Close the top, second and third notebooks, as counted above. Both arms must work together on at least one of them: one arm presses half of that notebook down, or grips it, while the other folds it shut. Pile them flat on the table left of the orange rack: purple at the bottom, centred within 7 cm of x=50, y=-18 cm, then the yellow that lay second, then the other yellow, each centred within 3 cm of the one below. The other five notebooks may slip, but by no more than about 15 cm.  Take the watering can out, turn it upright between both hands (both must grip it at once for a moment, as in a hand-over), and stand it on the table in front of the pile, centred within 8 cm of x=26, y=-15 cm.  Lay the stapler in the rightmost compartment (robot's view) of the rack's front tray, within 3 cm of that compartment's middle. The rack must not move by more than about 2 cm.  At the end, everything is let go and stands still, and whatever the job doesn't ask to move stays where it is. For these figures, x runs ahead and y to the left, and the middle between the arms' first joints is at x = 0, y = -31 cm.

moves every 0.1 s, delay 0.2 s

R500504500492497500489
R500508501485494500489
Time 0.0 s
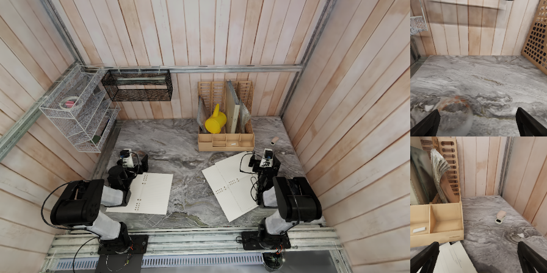C550 R572688377522509597598496478094 L410691379508517598599493493093

R499510502479492499482
R498516503474490499488
R495529501468488499483
R495536497465487500489
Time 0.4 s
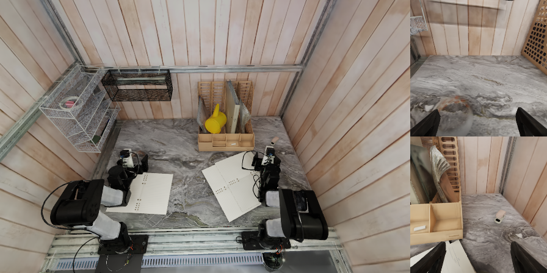C550 R573685379518518597598493483072 L410691379508517598599493493093

R494535495465487500483
R493531493466487500488
R493527493467487500483
R494526492468487501488
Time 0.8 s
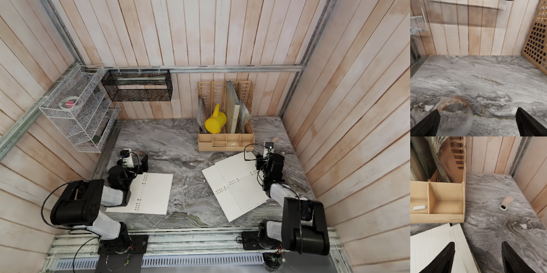C550 R573691380509546588599489495051 L410691379508517598599493493093

R495529491467487501483
R494530488467487501489
R494528488468487501484
R494525488469487501489
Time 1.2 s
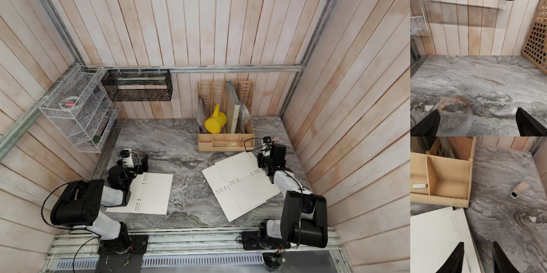C550 R573696381502569573599488509029 L410691379508517598599493493093

R495525488470488501485
R496524487473489501490
R496521486477491501495
R496518486481493502490
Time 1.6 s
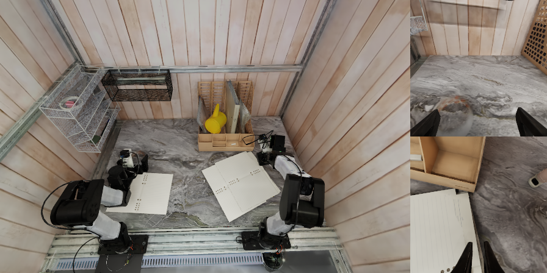C550 R572702381496585552597491522010 L410691379508517598599493493093

R496514488484494502490
R497512491485494502500
R497511492486494502500
R497511493486495501500
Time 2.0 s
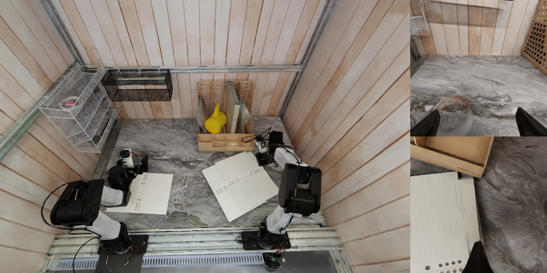C550 R572706379493592538596495528000 L410691379508517598599493493093

R497508492489496501500
R497505492492497501500
R499503492494498501500
R499502494496499501500
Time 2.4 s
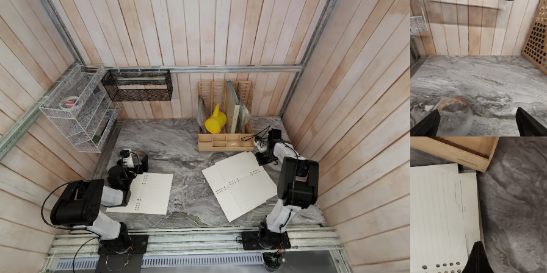C550 R572709379492595530595498532000 L410691379508517598599493493093

R499501496496499501500
R499501496497499501500
R499501497497499501500
R499502497
